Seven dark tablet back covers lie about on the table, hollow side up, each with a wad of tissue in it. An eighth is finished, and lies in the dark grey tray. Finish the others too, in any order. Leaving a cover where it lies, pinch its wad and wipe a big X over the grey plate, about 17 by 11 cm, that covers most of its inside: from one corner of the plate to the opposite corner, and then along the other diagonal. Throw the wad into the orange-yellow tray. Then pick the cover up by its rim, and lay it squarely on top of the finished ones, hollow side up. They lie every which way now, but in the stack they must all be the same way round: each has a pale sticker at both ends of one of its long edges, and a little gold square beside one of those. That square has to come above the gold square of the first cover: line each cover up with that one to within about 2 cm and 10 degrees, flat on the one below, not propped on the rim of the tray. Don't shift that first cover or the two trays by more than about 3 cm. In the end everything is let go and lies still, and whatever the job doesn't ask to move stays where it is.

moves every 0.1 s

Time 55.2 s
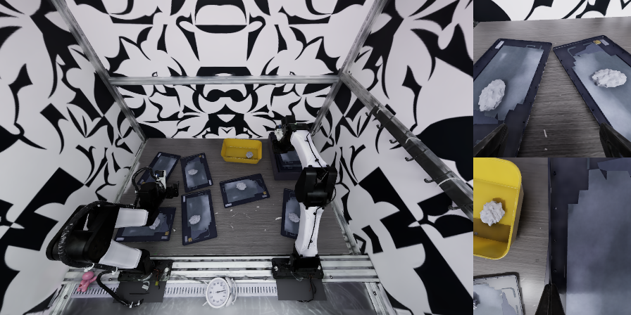C552 R556668390496593536599499513002 L411688355501548588600501498095

R515509507497508496499
R515508506497508496499
R514508506498507496499
R514508507498507496499
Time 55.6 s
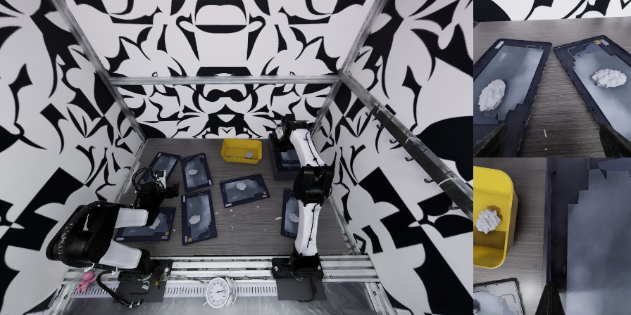C552 R557669392498593535600499508002 L411688355501548588600501498095

R513508505498506496499
R512508503498505496499
R512508500497504496499
R511508499497503496499
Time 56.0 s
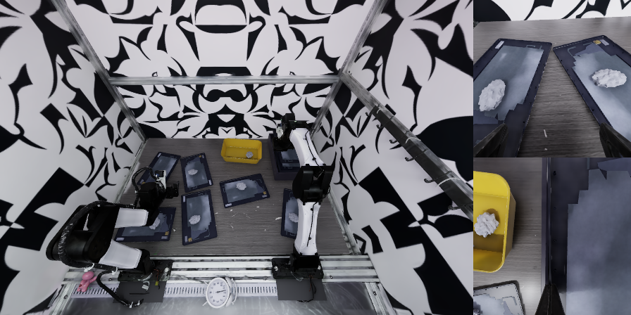C552 R557669393498594535600499506002 L411688355501548588600501498095

R511507500498503496499
R511508500498503496499
R510508500498503496499
R507507500499502497499
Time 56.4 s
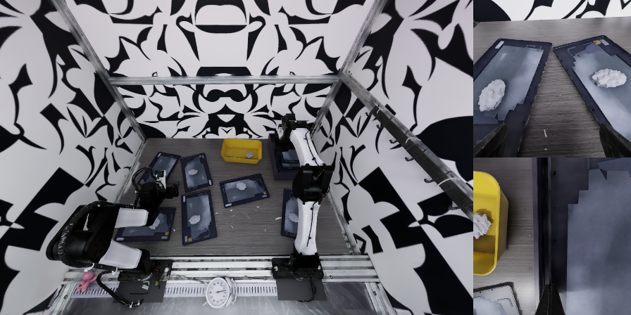C552 R560670393502594534600497504002 L411688355501548588600501498095

R503504500
hold
hold
hold
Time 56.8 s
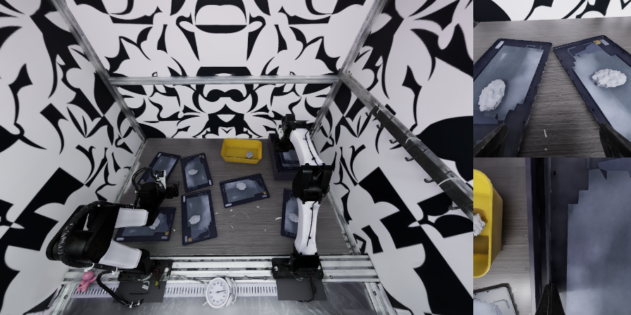C552 R561671393503594533600495503002 L411688355501548588600501498095

hold
R499498500
R499496501
R499495501
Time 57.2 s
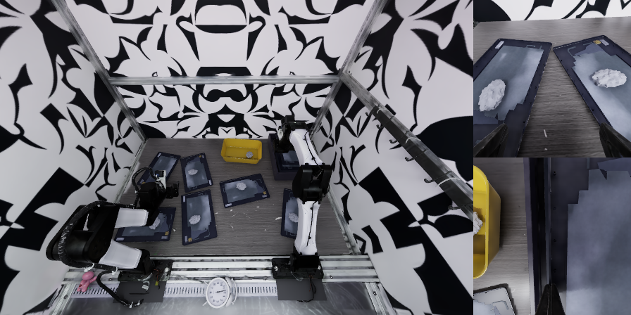C552 R561672393504595532600495503002 L411688355501548588600501498095

R499493501
R499494501
R499494500
R499494500
R499504500
R499512500
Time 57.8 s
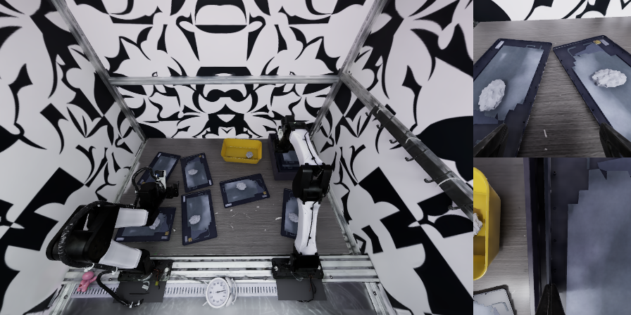C552 R561673393504594533600495503002 L411688355501548588600501498095

R499517499
R499511501
R499505504
R499501505504499501499
